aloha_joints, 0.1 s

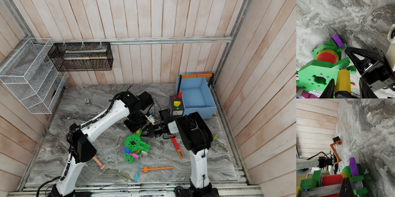R joints 19 118 54 11 -71 28, 310 -33 60, -12 96 -26, 20 -23 -95, 0. L joints -47 131 133 -90 2 -85, 295 -29 148, -1 -4 -100, 60 -80 3, 39. Camera -115 -96 903, 63 1 -78, -2 -100 -3
[-0.824, 2.293, 2.321, -1.565, 0.036, -1.481, 0.42, 0.327, 2.057, 0.943, 0.184, -1.241, 0.484, 0.00]

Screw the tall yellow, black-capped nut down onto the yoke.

[-0.830, 2.293, 2.317, -1.583, 0.005, -1.495, 0.43, 0.327, 2.057, 0.943, 0.184, -1.241, 0.484, 0.00]
